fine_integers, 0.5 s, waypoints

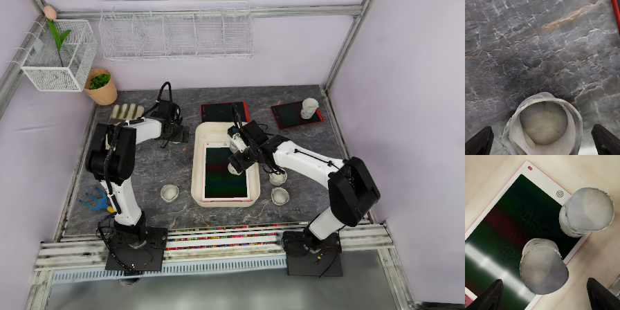R 284 -49 112, 36 33 -87, 67 -74 0, 85. L 426 231 38, 47 -2 -88, -6 -100 -1, 91. Camera -171 -7 916, 50 -1 -87, 2 -100 2
28358,-4878,11196,-26871,-10310,-7022,8496,42629,23061,3771,30412,-976,7576,9123

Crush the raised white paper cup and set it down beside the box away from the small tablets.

29022,-4160,8853,-26940,-10337,-6870,8436,40692,23071,7514,30357,-978,7734,9180
